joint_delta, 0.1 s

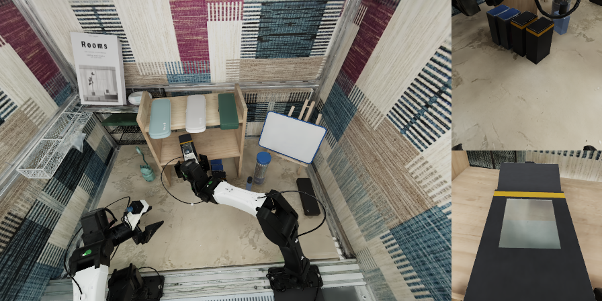R joints 53 117 91 5 33 9, 436 100 225, 91 28 -30, 31 -95 3, 91. L joints 17 34 37 -49 55 42, 196 218 210, 60 -67 -43, -75 -67 -1, 74. Camera -83 -31 900, 64 -4 -77, -6 -100 0

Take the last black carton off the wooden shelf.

R493500517496497505501 L500500500500500500501
